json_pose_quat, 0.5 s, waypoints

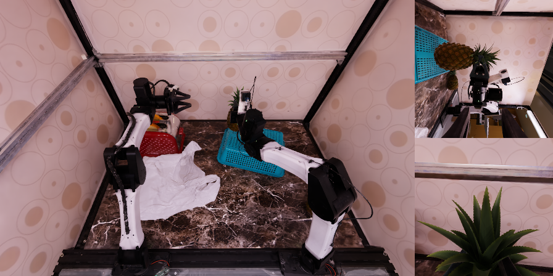R 546 -78 318, 100 7 6, 7 -100 5, 28. L 537 144 334, 5 -100 0, 2 0 100, 36. Camera -53 64 796, 64 0 -77, -1 -100 0
{"right": {"position": [0.546, -0.078, 0.318], "rotation": [0.008, -0.683, -0.041, -0.729], "gripper": 0.028}, "left": {"position": [0.537, 0.144, 0.334], "rotation": [0.707, 0.707, 0.023, 0.011], "gripper": 0.036}}

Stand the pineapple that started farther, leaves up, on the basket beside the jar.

{"right": {"position": [0.555, -0.105, 0.298], "rotation": [0.030, -0.664, -0.031, -0.747], "gripper": 0.000}, "left": {"position": [0.537, 0.142, 0.333], "rotation": [0.707, 0.707, 0.025, 0.010]}}
